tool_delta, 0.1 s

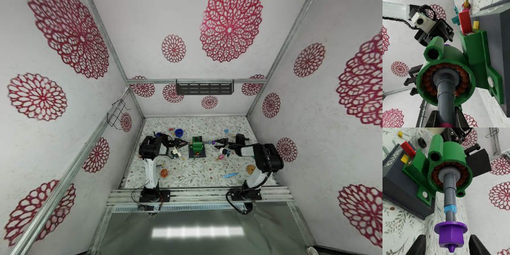R 200 770 481, -94 19 28, -3 -87 49, 43. L -43 773 489, 100 0 4, -1 95 31, 18. Camera 878, 0 76 65, 100 0 0

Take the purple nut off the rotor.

R492504512498497496501 L500500500500500500482
